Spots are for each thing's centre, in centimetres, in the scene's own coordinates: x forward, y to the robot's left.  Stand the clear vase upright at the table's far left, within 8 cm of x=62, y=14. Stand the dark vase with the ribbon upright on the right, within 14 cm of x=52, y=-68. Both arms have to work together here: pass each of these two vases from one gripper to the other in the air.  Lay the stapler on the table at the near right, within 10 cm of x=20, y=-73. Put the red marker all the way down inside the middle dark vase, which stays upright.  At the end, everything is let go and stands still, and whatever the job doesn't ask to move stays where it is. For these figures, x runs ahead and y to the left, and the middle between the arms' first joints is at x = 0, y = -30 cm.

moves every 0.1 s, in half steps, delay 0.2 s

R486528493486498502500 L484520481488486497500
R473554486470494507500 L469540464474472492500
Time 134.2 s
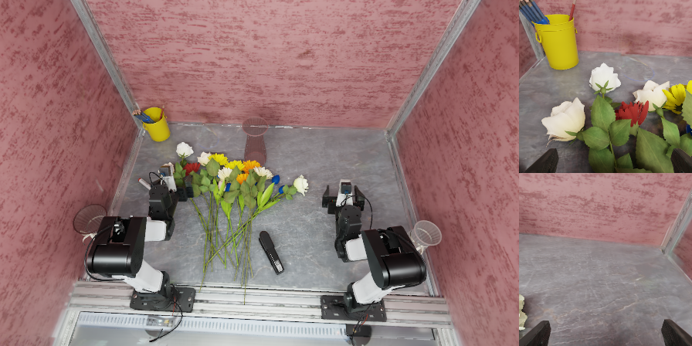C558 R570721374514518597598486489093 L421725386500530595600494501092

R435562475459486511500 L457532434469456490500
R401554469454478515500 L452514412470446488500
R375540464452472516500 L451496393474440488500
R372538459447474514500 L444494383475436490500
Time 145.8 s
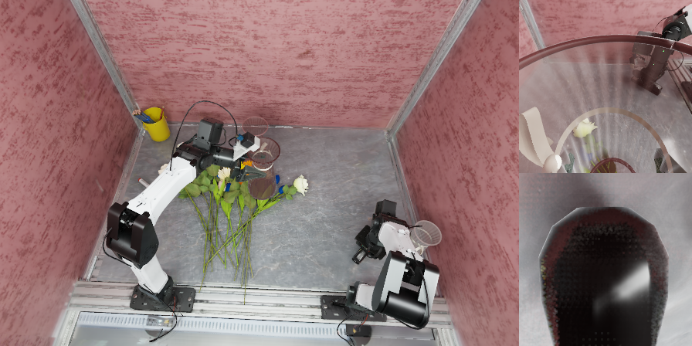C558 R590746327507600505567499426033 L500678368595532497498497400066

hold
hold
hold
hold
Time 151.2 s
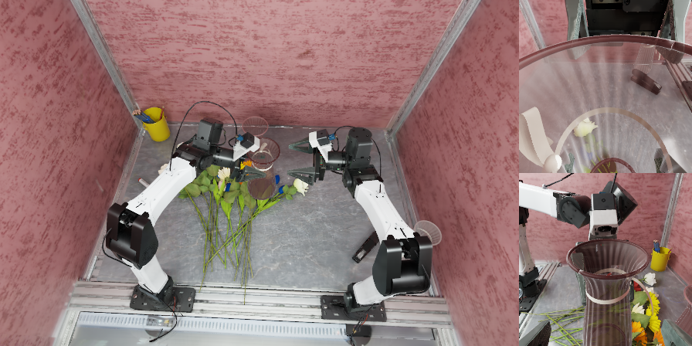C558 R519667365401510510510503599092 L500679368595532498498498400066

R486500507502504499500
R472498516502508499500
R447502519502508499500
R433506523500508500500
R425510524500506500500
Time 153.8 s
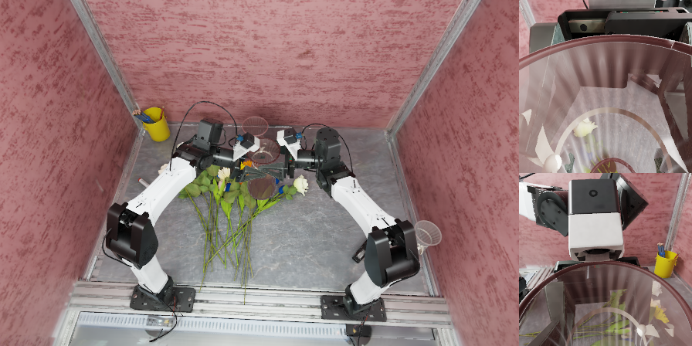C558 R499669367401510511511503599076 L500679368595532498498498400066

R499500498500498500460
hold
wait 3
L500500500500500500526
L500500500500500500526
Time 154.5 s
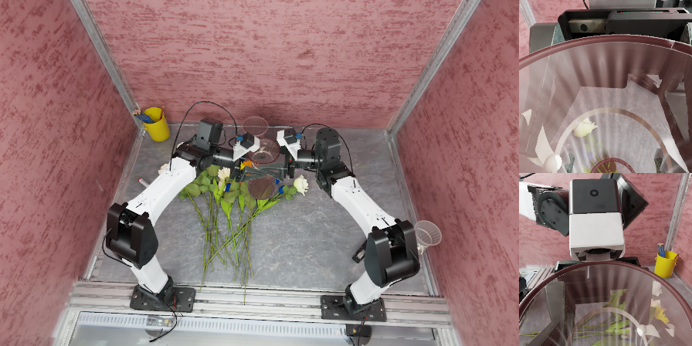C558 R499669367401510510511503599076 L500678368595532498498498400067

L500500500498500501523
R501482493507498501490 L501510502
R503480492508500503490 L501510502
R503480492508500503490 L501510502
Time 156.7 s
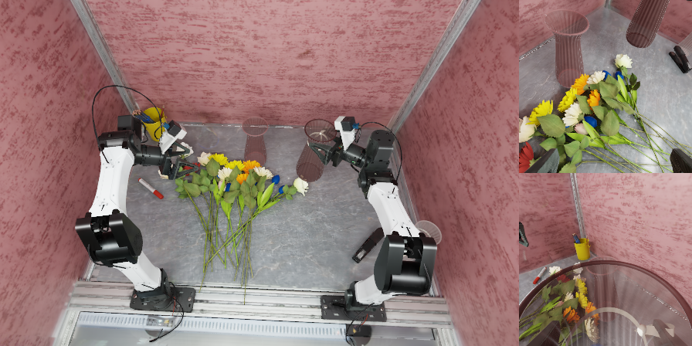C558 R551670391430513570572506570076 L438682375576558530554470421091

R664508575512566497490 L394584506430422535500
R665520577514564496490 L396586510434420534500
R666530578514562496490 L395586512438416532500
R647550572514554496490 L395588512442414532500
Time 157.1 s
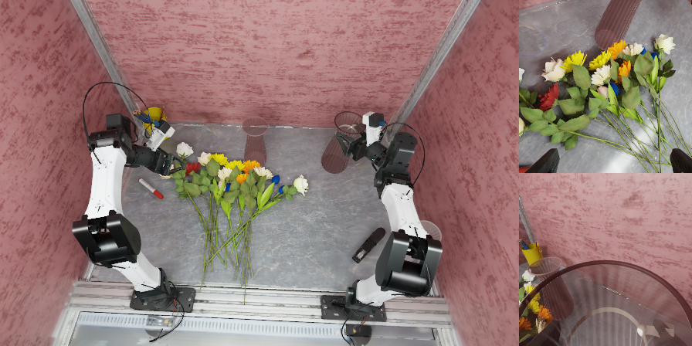C558 R571671398451513586587505548076 L428687377557574535578465448091

R631560562515546495490 L393586513447410532500
R589568544515532495490 L393582513454408533500
R558580528514522496490 L393578513458406533500
R533574518512514497490 L395578512464406535500
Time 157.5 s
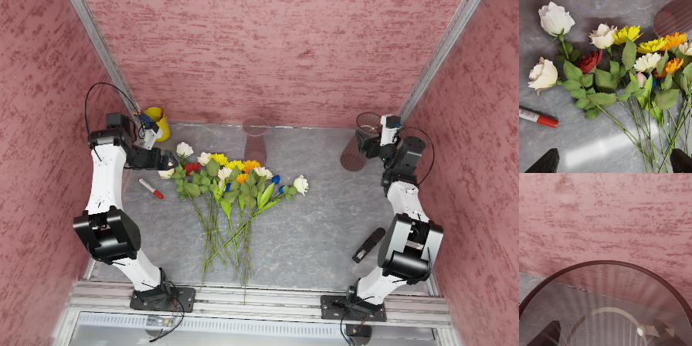C558 R590685407474515595596505526076 L414696380529589535595471494091

R520560515514508496490 L397578511466406536500
R518538514515508495490 L397578511472404538500
R517522512519506493490 L398576509476404538500
R516520510519506493490 L404572508481408540500
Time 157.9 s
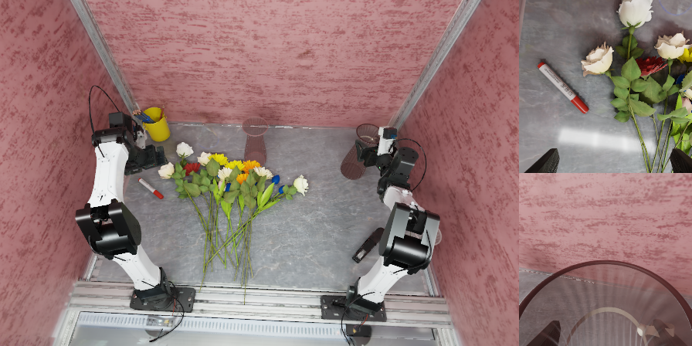C558 R591697408475517595597507524076 L404703384506595531593484532091

R513526509516506492490 L407570504486412540500
R514532507511506495490 L418568499487424537500
R514536507509506496490 L429564494488434535500
R512524507509506496490 L444556489487450528500
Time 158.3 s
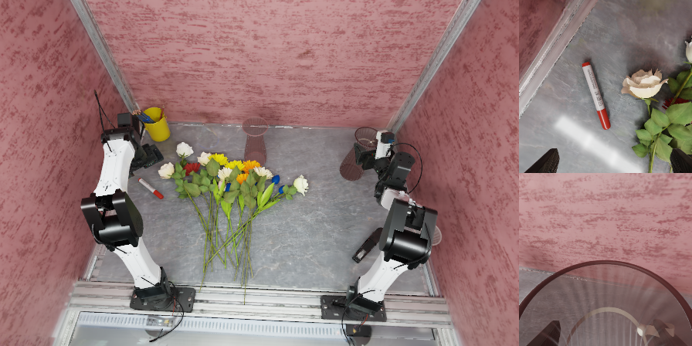C558 R592701408475516596597506524076 L394711388481595525576497565091

R512512507511506495490 L457548483486464522500
R514510507509506496490 L466538481486476518500
R512510507509506496490 L474532477486482513500
R514510507509506496490 L478532477484486512500
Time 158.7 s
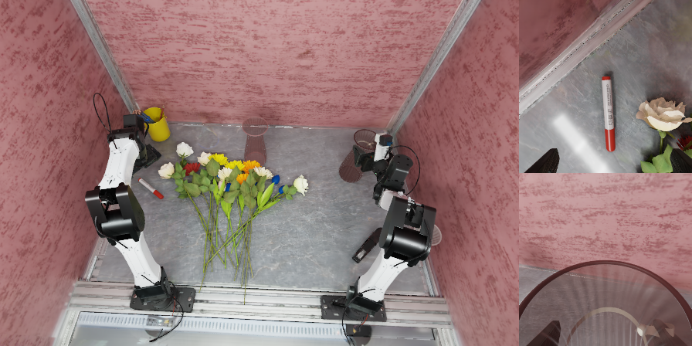C558 R592703408475515596597506524076 L389714390471593522564502577091

R514510507509506496490 L480534476483490510500
R512508506507506497490 L482534475483490510500
R510508502504506498490 L482532475483492510500
R507508501 L484530476485494510500
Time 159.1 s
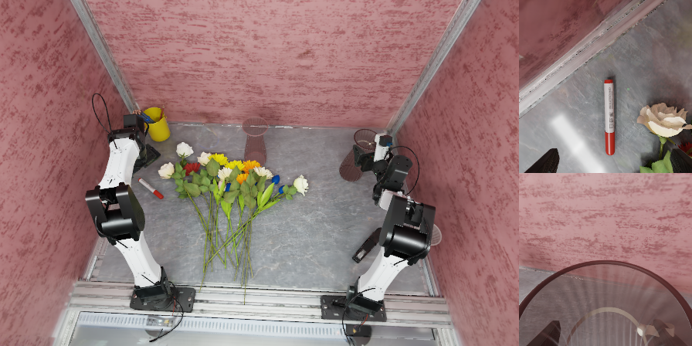C558 R592704409476512596597503524076 L389715390469593521561503579091

R504506500 L490522478486496507500
R504506500 L495514480491498504500
R502506499 L498506487495498503500
R500506500 L501502493
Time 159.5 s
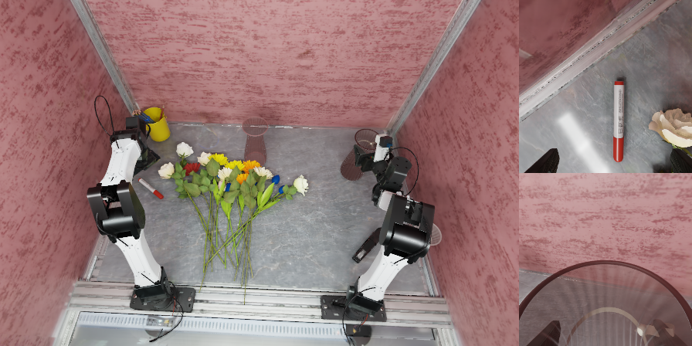C558 R593704409478511597598502522076 L387718388465592515559509580091

R500506500
R500506500 L503496501
R500506500
R500506500
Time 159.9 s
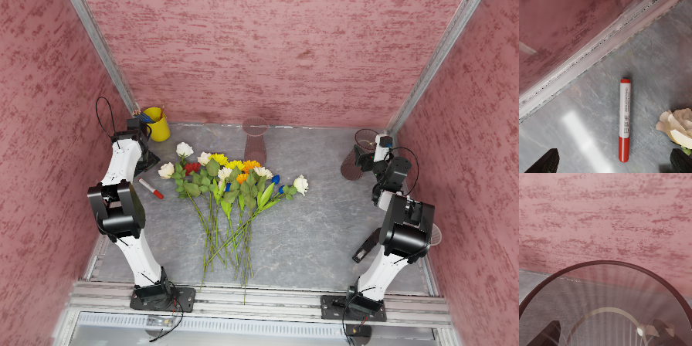C558 R593704409478511597598502522076 L387719387464592513559511580091

R500506500
R500506500
R500506500
R500506500
R500506500
R500506500
R500506500498500501517 L497506521508504498460
R500504500498500501517 L490514540515508495460
R499504498498498501515 L477544553519508493465
R496512497 L466574558517510490485
R495514480493494503500 L454600553513508490492
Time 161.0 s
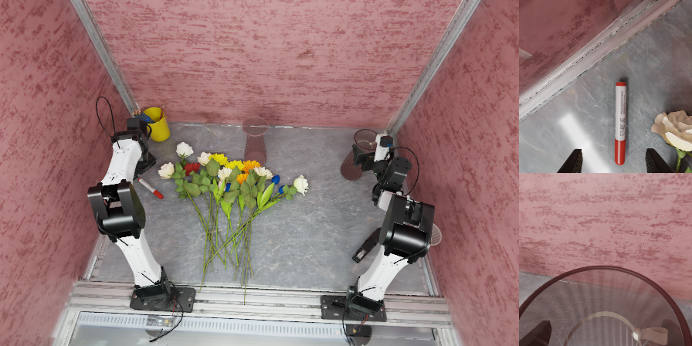C558 R593702409479509597598501521092 L386720390465592518560507580045

R495512462493492503500 L451610550511506490500
R506510415489492505500 L467602538508506494500
R515498378489494505500 L481590529506506495500
R518462370496496502500 L492568521507506497500
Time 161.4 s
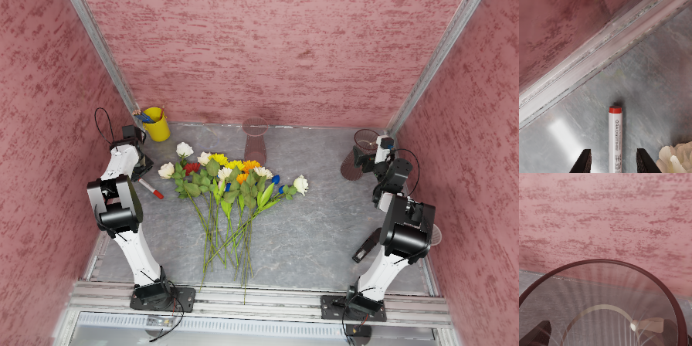C558 R596705402479512597598503521092 L379737394469593520560503580037

R515442382 L495556518505506497500
R503454417498492501500 L495544513504506498500
R495478443494492501500 L496540511
R487512468489492505500 L496532506
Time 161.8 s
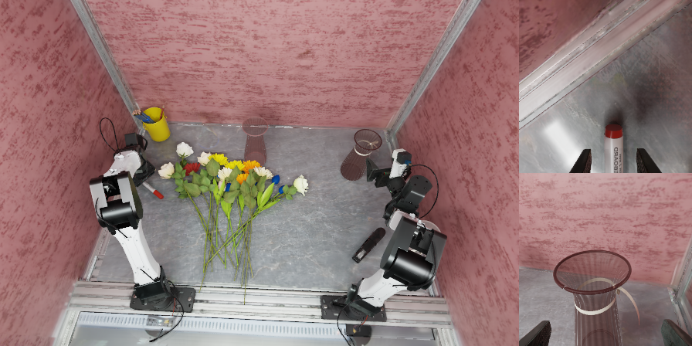C558 R601693386482507598598500518092 L379743395470593522561501579037

R485530483486492507500 L495526504
R485532487487494506500 L496522506
R488526488489494505500 L496520506
R489524490489494505500 L497522504
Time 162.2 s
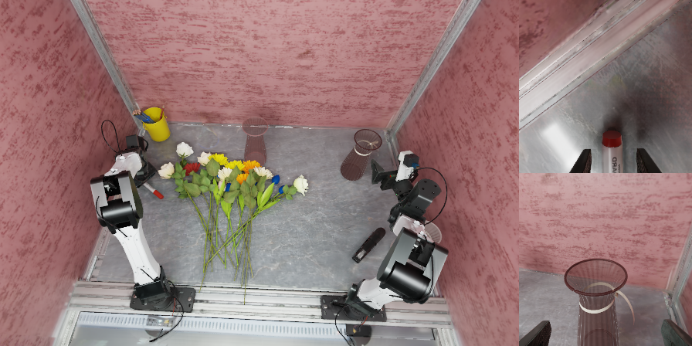C558 R601691384481507598598500519092 L379744395469593523561501579037

R489522490489494505500 L497522504
R491518491490496502500 L498518501
R493512494494498501500 L497512499
R496504497
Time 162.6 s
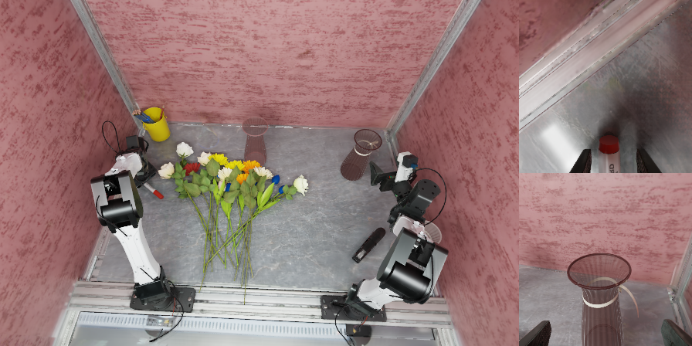C558 R600694383479510597598503521092 L379747396471593523562501578037

hold
hold
hold
hold
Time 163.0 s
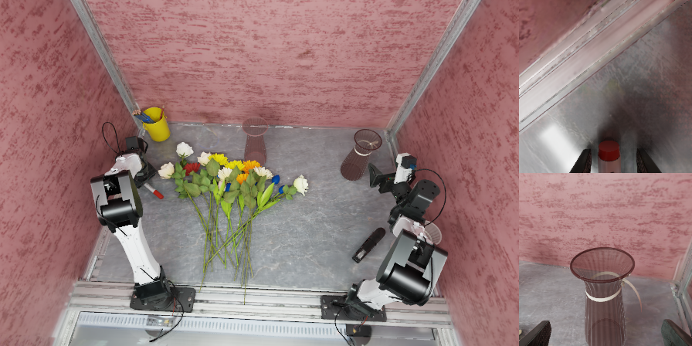C558 R600695382479512597598503521092 L379747396471593523563500578037

hold
R509512496494512510500 L501502497499498498475
R520528491483524519500 L501502497499498498475
R520538473473540531500 L500500496497498499487
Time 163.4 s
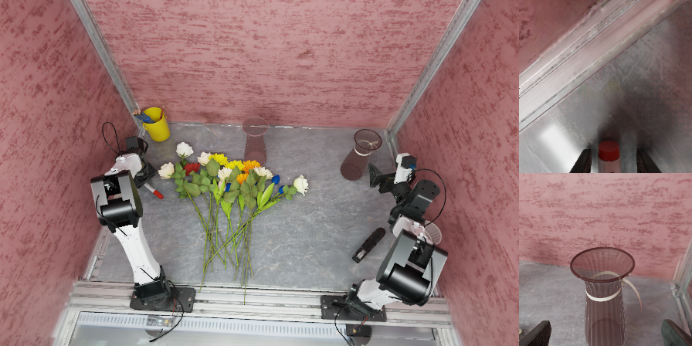C558 R600695382480513597598505520092 L379747396471593524563499578022

R518544458466554536500 L500500496497498499495
R513548439463564540500 L500502491495498498495
R510554427462572540500 L502504486493498499495
R515562411462580540500 L505488482490500498505
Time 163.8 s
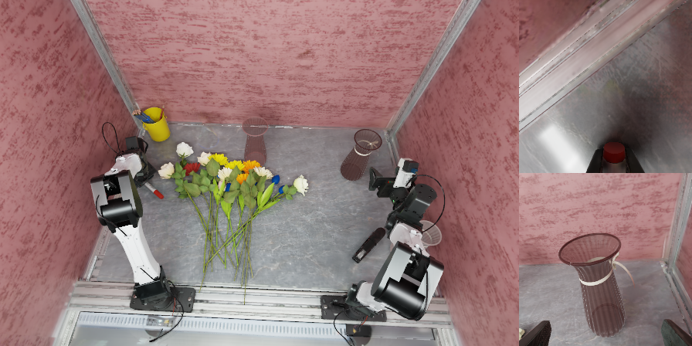C558 R599698376496522597598517500092 L379747396471593524563499578018

R518570398460586537500 L504472480490500498500
R522570383462588531500 L507436486493502499500
R523568372463590524500 L507400497500504500500
R526564359467590514500 L524354513513514505500
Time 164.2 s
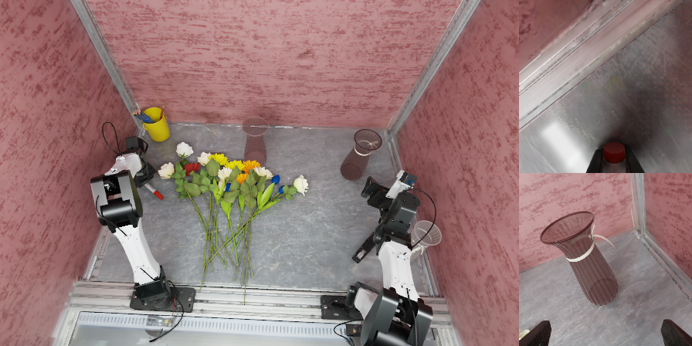C558 R596702361526539588587531461092 L380746393473595518563503578018

R529560351468588507500 L541316525528524509500
R536552343472584491500 L571298524538536511500
R545542339474580479500 L600298523545546512500
R553534346479570466500 L623318517548554513500
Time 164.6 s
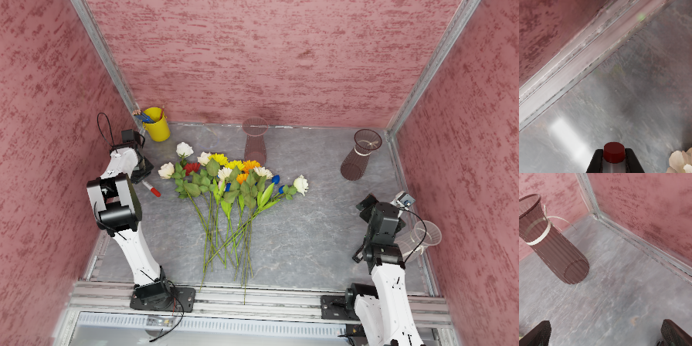C558 R594706345548548573570529435092 L383729393473593525568500574018

R559526354481564456500 L631344504548558513500
R560520379480554454500 L633360501551560514500
R554512399481546456500 L635358504558562515500
R545502428487534464500 L640352506566562513500
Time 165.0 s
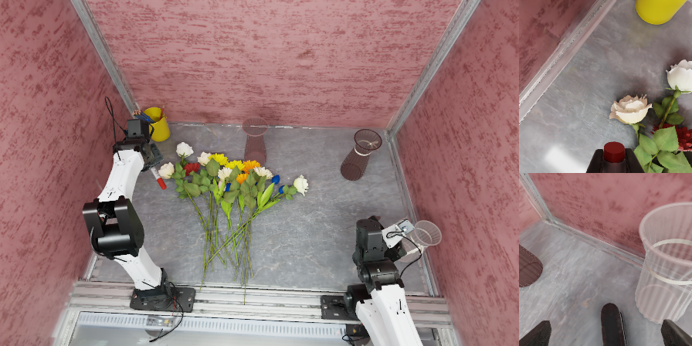C558 R599711327571544555555515418092 L403707392479584550586491551018

R532498447491526471500 L645346506572564512500
R522492467495518480500 L646342504578562510500
R515490480498512486500 L648340498579562509500
R511492486497508488500 L647338492582562505500
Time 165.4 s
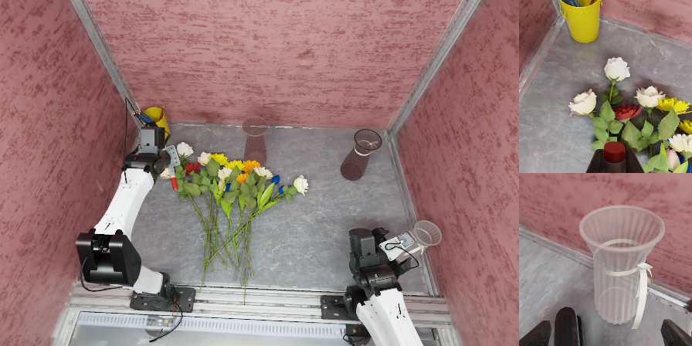C558 R603713319582538544546504411092 L425692389495568574597487518018

R508492489498508490500 L649332487584560504500
R508492489498506490500 L646336477584558500500
R508492489498506490500 L646336471583556498500
R506494493498504492500 L629354468574550493500
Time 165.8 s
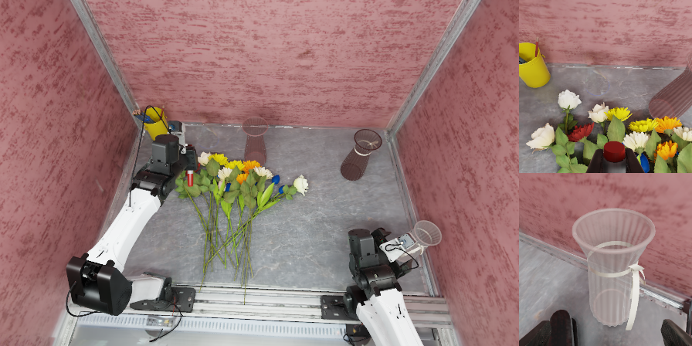C558 R604713318583536542544503410092 L450677385522540589597491480018

R505496496497504495500 L612364466567542492500
L579386471554532492500
L556400473545522492500
L531412481535514490500
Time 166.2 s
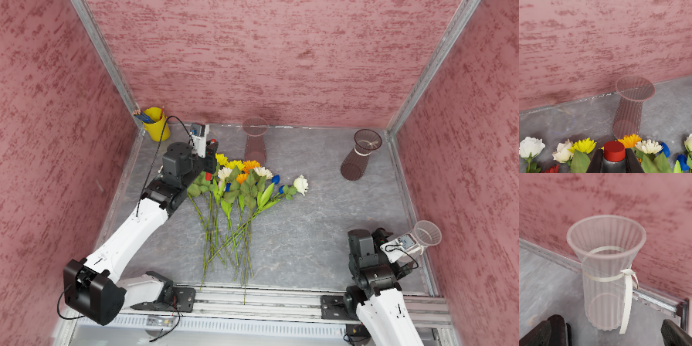C558 R605712318585534540542501409092 L465669382540524589591496460018

L518424482529510491500
L510430484524508491500
L508436485523506492500
L508438485521506492500
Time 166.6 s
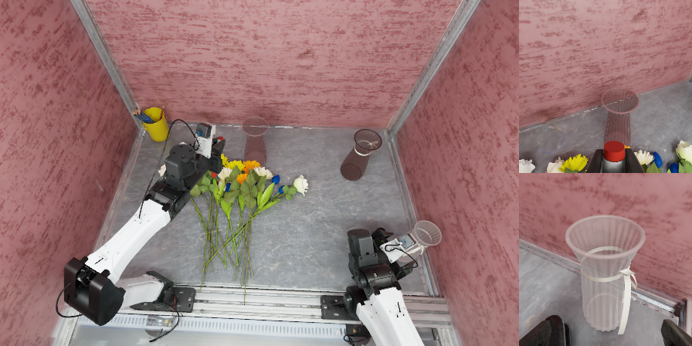C558 R605712317585534540542500409092 L468666382543518588590498456018

L508440485521506492500
L507444486519504493500
L504456489514504493500
L502474495509502496500
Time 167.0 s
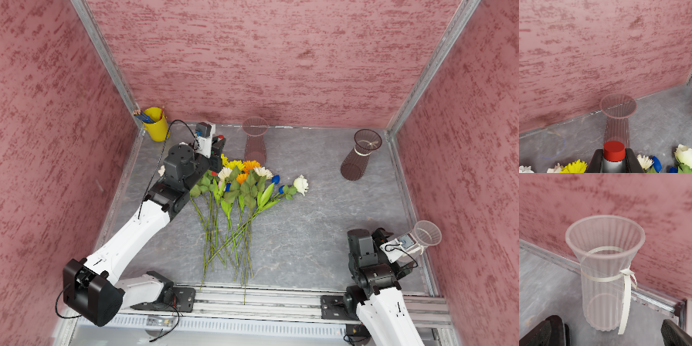C558 R605712317585534540542500409092 L469662381545512588589499455018

L502490499
hold
hold
L501504502
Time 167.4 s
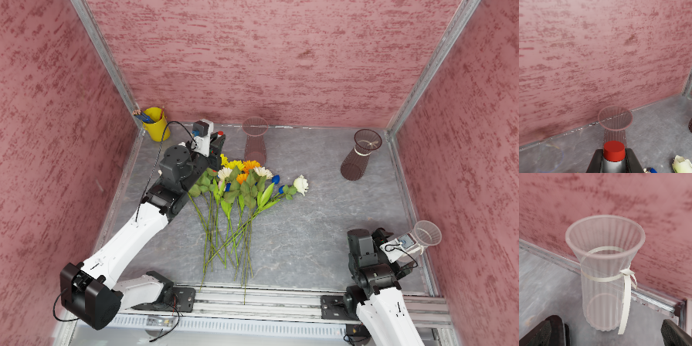C558 R605712317585534540542500409092 L469658380546507588589499454018

L501504502
L499504503
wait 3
L501504502
hold
R499500512501494502500 L507490514505500497509
R500498522501490502500 L514476529513500494500
R508500527503490501500 L530474559516500492500
R516506525504492500500 L542466580522500490500
R521512525504492498500 L549460594523500487500
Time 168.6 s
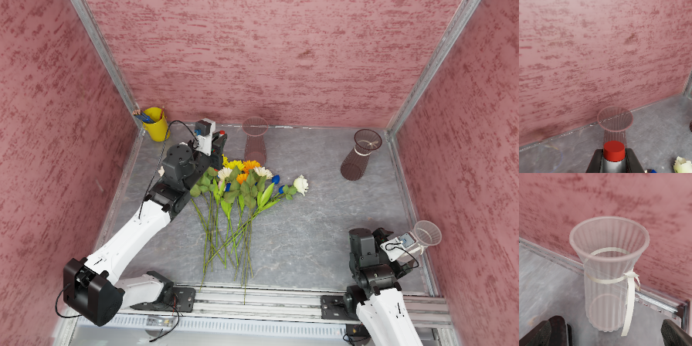C558 R605712319584534541543502410092 L471660384546507588589499454018

R519508531504488498500 L550460596524500486500
R523504535505488497500 L552456595526500485500
R526502536507488497500 L551454593526500485500
R531504536509490496500 L552456595526500485500
